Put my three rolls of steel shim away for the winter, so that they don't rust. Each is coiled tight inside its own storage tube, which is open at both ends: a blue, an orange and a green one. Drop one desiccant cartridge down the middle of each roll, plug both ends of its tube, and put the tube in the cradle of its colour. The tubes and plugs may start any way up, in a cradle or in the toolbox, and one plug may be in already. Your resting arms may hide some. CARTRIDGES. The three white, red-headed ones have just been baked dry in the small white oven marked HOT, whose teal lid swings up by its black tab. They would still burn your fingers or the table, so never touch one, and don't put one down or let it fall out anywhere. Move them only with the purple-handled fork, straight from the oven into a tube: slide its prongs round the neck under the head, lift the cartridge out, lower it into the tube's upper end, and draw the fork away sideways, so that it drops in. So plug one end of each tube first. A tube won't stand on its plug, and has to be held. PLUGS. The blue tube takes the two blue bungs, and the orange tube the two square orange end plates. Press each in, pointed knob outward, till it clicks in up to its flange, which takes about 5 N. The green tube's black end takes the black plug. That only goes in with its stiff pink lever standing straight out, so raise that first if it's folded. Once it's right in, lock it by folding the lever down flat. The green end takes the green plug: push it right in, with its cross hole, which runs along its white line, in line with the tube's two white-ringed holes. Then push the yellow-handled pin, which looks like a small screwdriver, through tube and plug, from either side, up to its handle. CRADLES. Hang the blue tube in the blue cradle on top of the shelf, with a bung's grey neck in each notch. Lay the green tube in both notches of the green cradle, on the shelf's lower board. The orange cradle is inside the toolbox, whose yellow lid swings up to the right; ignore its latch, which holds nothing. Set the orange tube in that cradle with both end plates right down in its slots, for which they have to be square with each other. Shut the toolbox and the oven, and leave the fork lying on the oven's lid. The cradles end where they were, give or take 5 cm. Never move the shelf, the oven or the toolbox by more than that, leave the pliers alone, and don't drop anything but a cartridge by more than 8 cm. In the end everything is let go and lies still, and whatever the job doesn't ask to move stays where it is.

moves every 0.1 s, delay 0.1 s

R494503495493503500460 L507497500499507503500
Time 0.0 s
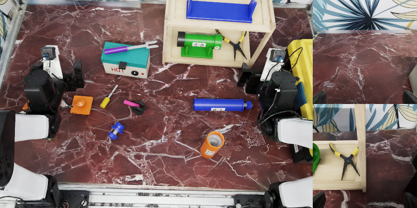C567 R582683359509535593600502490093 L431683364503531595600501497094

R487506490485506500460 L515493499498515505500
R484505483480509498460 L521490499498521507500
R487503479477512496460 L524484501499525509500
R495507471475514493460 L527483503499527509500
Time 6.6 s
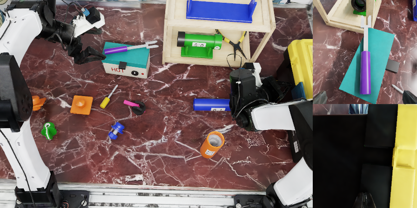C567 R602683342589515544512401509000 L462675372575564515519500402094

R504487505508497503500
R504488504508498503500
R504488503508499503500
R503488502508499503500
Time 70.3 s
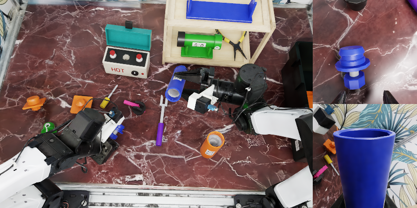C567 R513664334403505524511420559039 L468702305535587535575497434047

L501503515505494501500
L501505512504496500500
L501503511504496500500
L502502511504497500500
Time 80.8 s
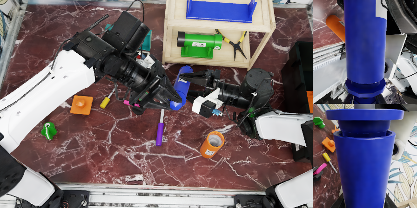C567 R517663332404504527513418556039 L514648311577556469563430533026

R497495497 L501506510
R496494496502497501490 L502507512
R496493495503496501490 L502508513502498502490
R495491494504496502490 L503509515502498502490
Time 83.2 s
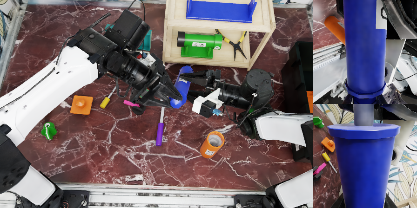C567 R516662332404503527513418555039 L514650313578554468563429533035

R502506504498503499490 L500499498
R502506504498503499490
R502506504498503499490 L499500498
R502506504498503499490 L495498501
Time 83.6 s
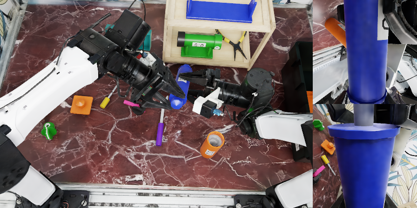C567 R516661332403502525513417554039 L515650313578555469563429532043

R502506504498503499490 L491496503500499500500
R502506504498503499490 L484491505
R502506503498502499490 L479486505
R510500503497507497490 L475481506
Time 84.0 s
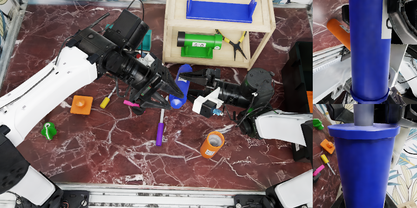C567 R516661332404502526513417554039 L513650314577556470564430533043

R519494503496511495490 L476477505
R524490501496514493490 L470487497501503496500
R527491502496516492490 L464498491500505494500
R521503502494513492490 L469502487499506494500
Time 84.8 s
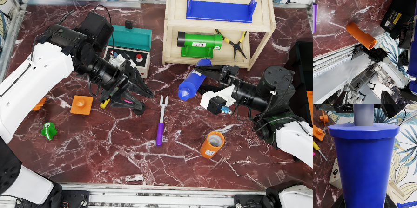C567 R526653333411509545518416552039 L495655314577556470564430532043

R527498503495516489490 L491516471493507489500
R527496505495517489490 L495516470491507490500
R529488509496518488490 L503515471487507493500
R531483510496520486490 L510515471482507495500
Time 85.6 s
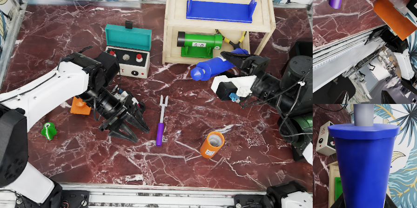C567 R540641336434525571518414547039 L494673298570548447570440539043

R525481511494516487490 L538500504478498511500
R524478513494516487490 L541499507478497513500
R523478517493516486490 L543499508479495515500
R522479519493516486490 L544500509479494516500
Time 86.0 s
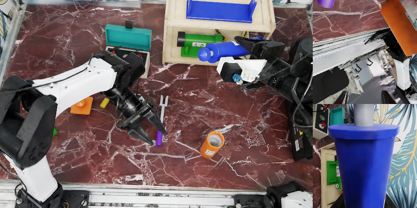C567 R547632341449534579516414548039 L505677299563548438578457546043

R517486514494513488490 L534499507482495514500
R514488517493512488490 L533499508483494514500
R512487522492513487490 L534500507484493515500
R511482527493513487490 L536500506484493515500
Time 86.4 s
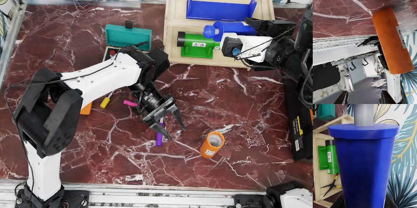C567 R551625348464543583514415551039 L518678302559549436581473553043

R509485531494513487490 L538500505485493515500
R508490532494513487490 L538500506485492515500
R505494535493513487490 L539500508485491515500
R505499522494510490490 L527500504487493512500
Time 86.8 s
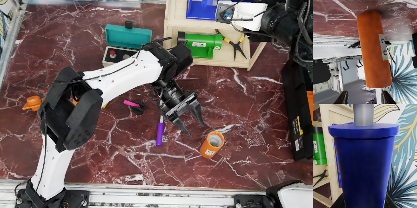C567 R552619361479551584511416553039 L531678305556552435580487559043

R503503522494510491490 L513501500489495508500
R501506523494510491490 L502501496490497506500
R496504534495511490490 L499500496492498504500
R498506525496508492490 L499500496493499503500
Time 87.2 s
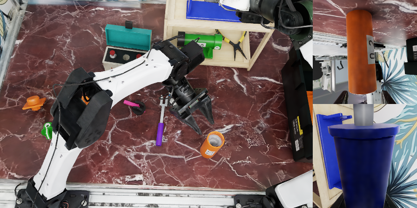C567 R551619371491556582509418557039 L536678306556553436578495563043

R498514521495508492490 L499500496493500502500
R499516518495508492490 L500499496494500502500
R495513522497508493490 L500499497495500501500
R495513520497507494490 L500497497496500500500
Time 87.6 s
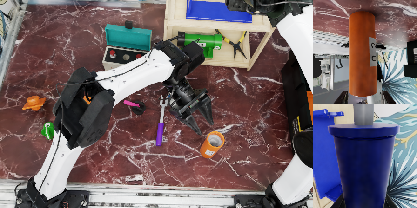C567 R549623381500560580507420560039 L536679306555552434577499563043

R499516511497506495490 L500495498
R502514503498505496490 L501497499
R503512499499504497490
R502513499499503498490
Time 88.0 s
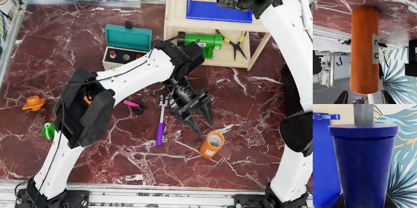C567 R548629386506562578506422562039 L536678305555550433577501564043

R501509500
R501505500
R501502500503502500490
R501503500502502500490
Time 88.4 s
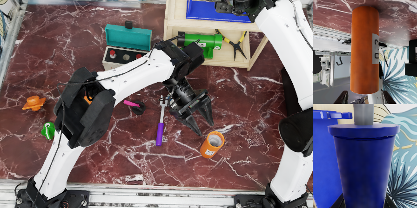C567 R548634387507564576505423564039 L536678305555550433577501564043

R501499499503502500490
R502492498504502500490
R502491497503502500490
R502490496503501500490
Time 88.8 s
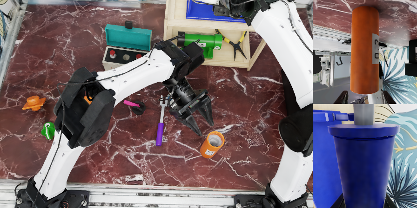C567 R547637388508564576505423564039 L536678305555550433577501564043

R502489496503501500490
R502489496503501500490
R502490495
R502491496
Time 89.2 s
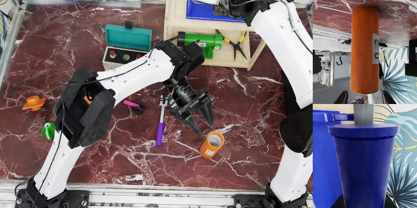C567 R547637388509564577505423563039 L536678305555550433577501564043

R502493497
R501497499
hold
R500503501
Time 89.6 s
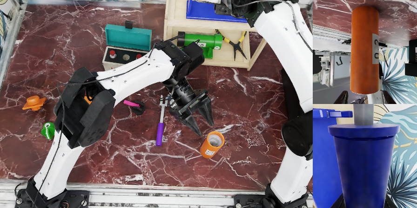C567 R548634387509562578506421561039 L536678305555550433577501564043

R500503501
R500503501
R500503501
R500503501
R500503501
R500503500
R500502500
R500502501
R500501501
hold
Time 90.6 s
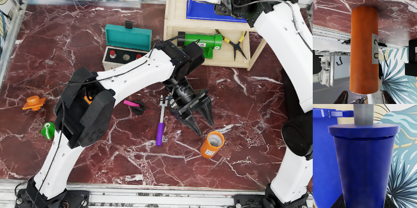C567 R548634387509562578506422562039 L536678305555550433577501564043

R500504504500501500490
R500506507500502499490
R500506507
R500506507
R500505506
R500503505
R500505505
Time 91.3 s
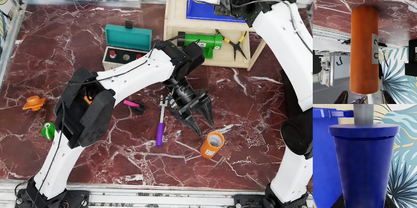C567 R548635387510562578506422562039 L536678305555550433577501564043

R500508505
R500511504
R500515503
R500515502
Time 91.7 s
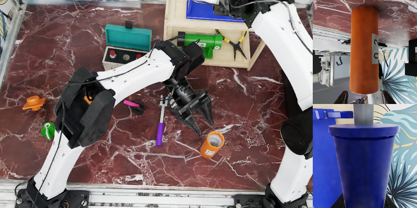C567 R548637388510562578506421561039 L536678305555550433577501564043

R500512502
R500509501
R501509501
R501507500
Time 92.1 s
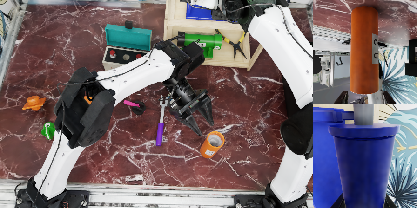C567 R548642388511563577506422563039 L536678305555550433577501564043

R501505500
R501502499
R502504498
R502506497
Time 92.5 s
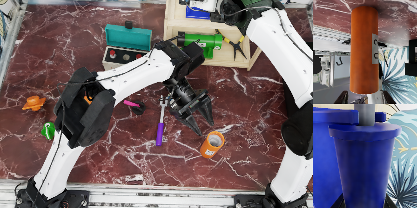C567 R547644389510562578507421562039 L536678305555550433577501564043

R502507497
R502507497
R502507497
R503506496
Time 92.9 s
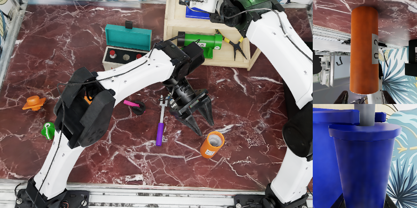C567 R547644389510561579507421560039 L536678305555550433577501564043

R503506496
R502507496
R502506496
R502506496
R502506496
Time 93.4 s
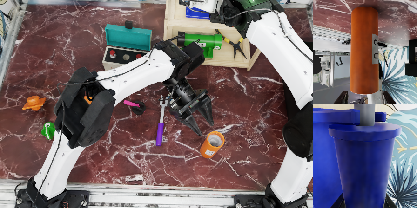C567 R547644389510560579507420560039 L536678305555550433577501564043

R502506497
R502506497
R502505498
R502505498
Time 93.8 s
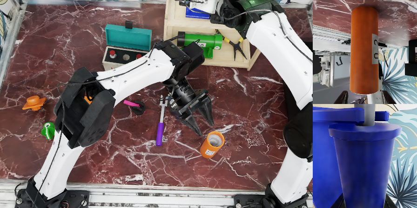C567 R548644389510561579507420560039 L536678305555550433577501564043

R502505498
R502505498
R502504498
R502504498
R502504498
R501504498
R501504498
R501504498
R501504498
R501504498
R501504498
R501503499
R501503499
R501501500 L500500500500500500525
R500501500500500500490 L500500500500500500525
R500501500500500500524 L509507490500503499513
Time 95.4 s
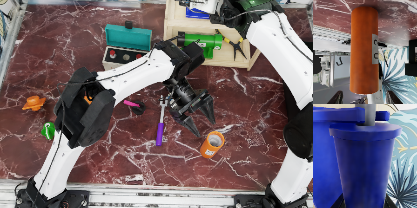C567 R548644389510561579507420560039 L536678305555550433577501564061

R500501500500500500524 L517514480500506498500
R500500500500500500522 L518514479500507498500
R496490501503499503500 L517514480500505499500
R495488498503499503500 L514510485
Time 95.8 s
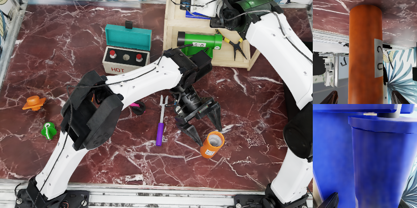C567 R549647387512563576505423563061 L540682299551550430581500559067

R495483491503499503500 L511506491
R495477484503499503500 L508506491
R493469473504498506500 L505503494
R491464465505497509500 L502500497
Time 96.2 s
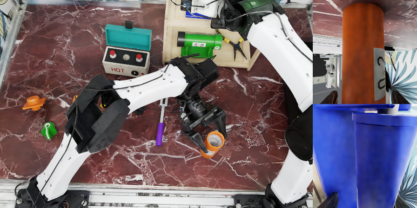C567 R549645385513563576505423563062 L543685296550550429582499558067

R491470472505497510500 L500498498
R491472481507495516500 L499498498
R492477487508493521500 L499498497
R490478488510490525500 L498498497
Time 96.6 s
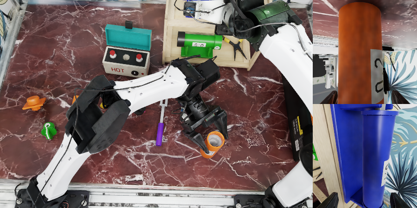C567 R549640374508564577507423563062 L544686296551550430581499558067

R489468491513488529500 L499498498
R488457494517487531500 L500496498499500499460
R486452495518485531500 L500494499500500499460
R486449494519484530500 L500494499500500499460
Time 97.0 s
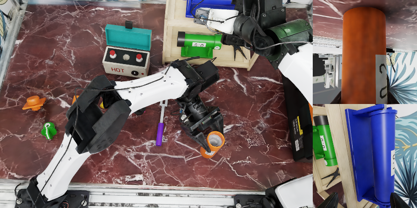C567 R550639368490561579518423561062 L543686296550550429581501558047

R486447492520483529500 L500495499500500499460
R488444489521483528500 L500495499500500499460
R490440486521482528500 L500495499500500499460
R493437483522482526500 L500495499
